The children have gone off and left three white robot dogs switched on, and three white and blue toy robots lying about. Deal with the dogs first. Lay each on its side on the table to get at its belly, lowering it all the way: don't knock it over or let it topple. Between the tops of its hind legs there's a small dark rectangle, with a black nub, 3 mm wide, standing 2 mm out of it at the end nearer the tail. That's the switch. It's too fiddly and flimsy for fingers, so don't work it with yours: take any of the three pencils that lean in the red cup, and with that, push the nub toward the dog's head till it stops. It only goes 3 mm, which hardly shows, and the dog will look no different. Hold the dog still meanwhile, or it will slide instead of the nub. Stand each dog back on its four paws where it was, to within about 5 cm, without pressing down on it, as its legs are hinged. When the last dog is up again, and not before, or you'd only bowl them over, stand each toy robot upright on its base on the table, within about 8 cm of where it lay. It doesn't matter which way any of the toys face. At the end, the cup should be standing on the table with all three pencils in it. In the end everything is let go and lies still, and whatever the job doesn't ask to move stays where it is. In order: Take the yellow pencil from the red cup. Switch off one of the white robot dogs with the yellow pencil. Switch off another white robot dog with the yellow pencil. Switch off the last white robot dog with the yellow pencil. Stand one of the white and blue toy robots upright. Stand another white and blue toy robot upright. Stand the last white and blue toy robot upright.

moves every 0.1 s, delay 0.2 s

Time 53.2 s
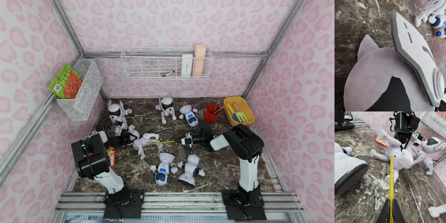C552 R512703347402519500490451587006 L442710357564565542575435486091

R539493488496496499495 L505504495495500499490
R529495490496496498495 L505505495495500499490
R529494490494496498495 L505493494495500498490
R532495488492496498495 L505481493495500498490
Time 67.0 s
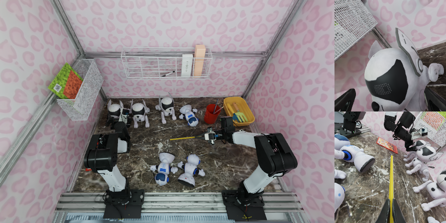C552 R540690348402518501492452587006 L416683388453506588573558535097

L495510509496500500500
L495509509497500500500
L493509511497500500500
L493509510497499499500
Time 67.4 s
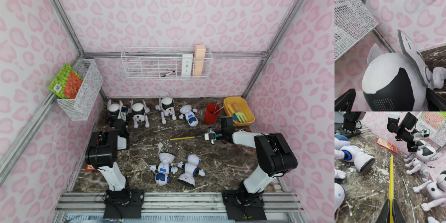C552 R540690348402518501492452587006 L415684391454506588573559535097

L493508508497499499500
L494508507497499499500
L493508506497499499500
L492508507497498499500
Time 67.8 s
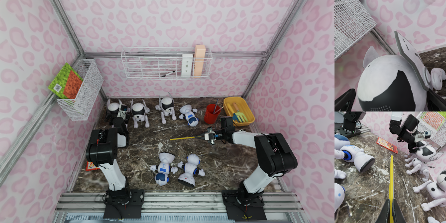C552 R540690348402518501492452587006 L414684394454506589573559534097

L494508505497498500500
L495508502498498500500
L497508500
L497507499
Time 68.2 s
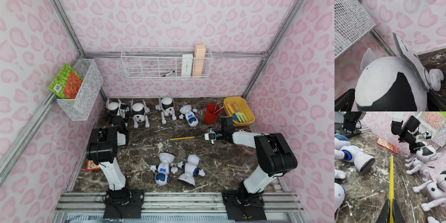C552 R540690348402518501492452587006 L413684396454506589573559534097

L498506499
L498505499
L498504499
L499503499
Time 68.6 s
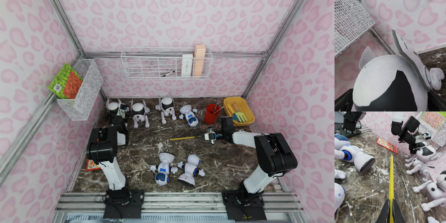C552 R540690348402518501492452587006 L413685396454507588573559533097

L499502499
hold
hold
hold
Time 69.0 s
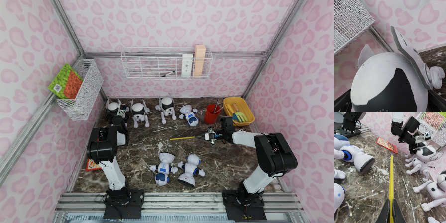C552 R540690348402518501492452587006 L412686396453508588573559534097

hold
L502500501
L503500502
L502500504500498500500
L500500506500496500500
L498499507500495500500
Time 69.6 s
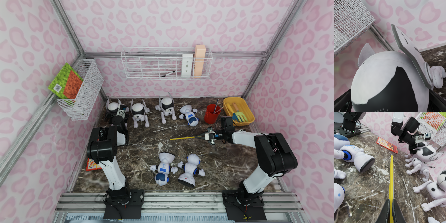C552 R540690348402518501492452587006 L411686396451508587572559535097

L499500507499494499500
L499500507499494499500
L498501507499493499500
L498502504499495499500
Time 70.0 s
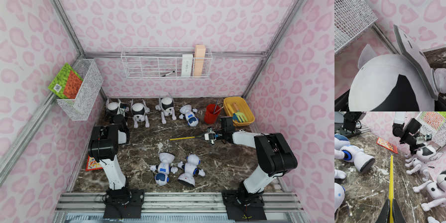C552 R540690348402518501492452587006 L411686398447507585570560539097

L499502502499497499500
L501502500
L501502500
L501502500500499499460
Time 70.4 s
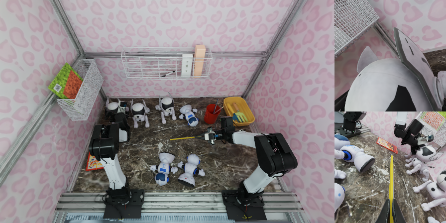C552 R540690348402518501492452587006 L410686399444507583569560541097

L501502500500499499460
L500500500500499499460
L500500500500499499460
L500499500500500499460
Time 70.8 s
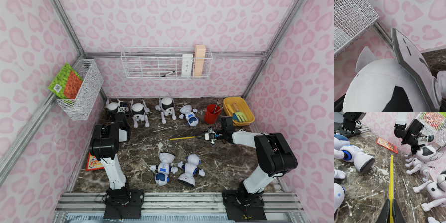C552 R540690348402518501492452587006 L410686399444507582568560541093

hold
L501492500
L501486500
L501480500
L502475499
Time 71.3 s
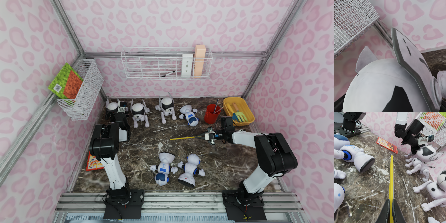C552 R540690348402518501492452587006 L410686400443508582568560542093

L502470499
L501466500
L501467501504501501490
L501469501506501501490
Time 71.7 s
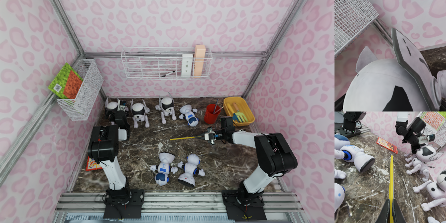C552 R540690348402518501492452587006 L410684399443513581569561539093

L501470501507501501490
L501470501508501501490
L501470501508501501490
L501470501508501501490
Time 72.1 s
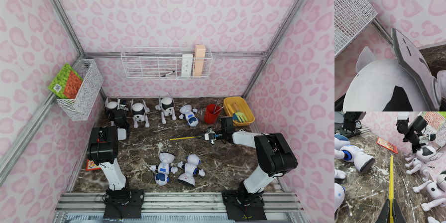C552 R540690348402518501492452587006 L410684399443515581569562538093

L501471502509501502490
L501472503509501502490
L501477503508501501490
L501481503507501501490
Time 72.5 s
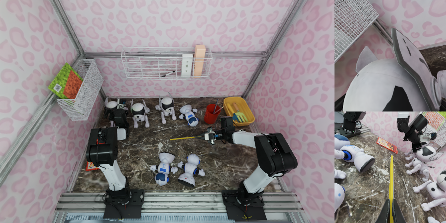C552 R540690348402518501492452587006 L410681399443514581569561538093

L501486502506501501490
L501492502504501501490
L501497501
hold
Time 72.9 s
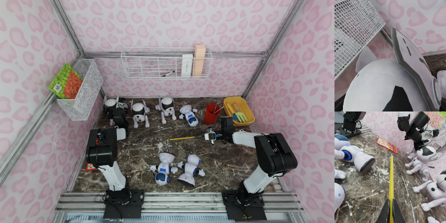C552 R540690348402518501492452587006 L410676399443508582568559542093

L501503501
L501504501
L501504500
L500504500
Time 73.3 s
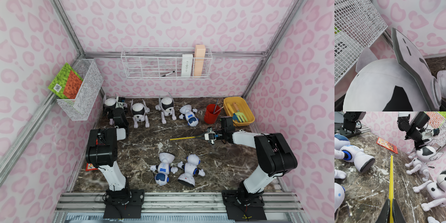C552 R540690348402518501492452587006 L410676399443507582569559542093

L500504500
L500503500
L500503500
L500503500
L500503500
L500503500
L500503500
L501504487495500499490
L503504474491500498490
L506499461486501495490
L508493455483502493490
L509494460484502492490
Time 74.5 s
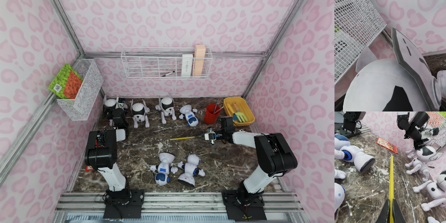C552 R540690348402518501492452587006 L411673393444513582570561538093

L510501460483503490490
L510513458480503489490
L511517455478503488490
L509516464482502490490
